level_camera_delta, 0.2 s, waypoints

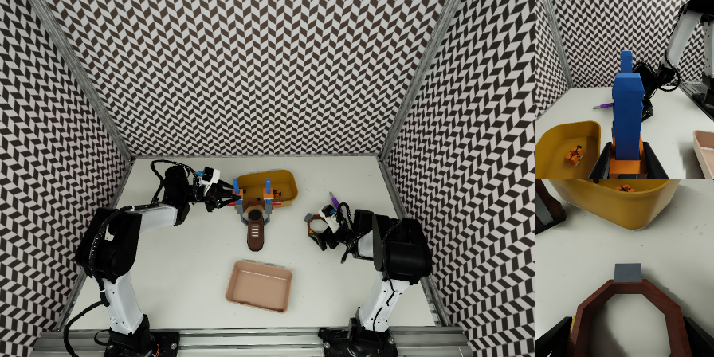R 182 874 484, -62 50 60, 70 1 72, 93. L -105 677 493, 100 0 0, 0 2 -100, 25. Camera 892, -1 77 63, 100 1 0

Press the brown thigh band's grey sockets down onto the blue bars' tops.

R500500500500500500501 L500500500500500500475
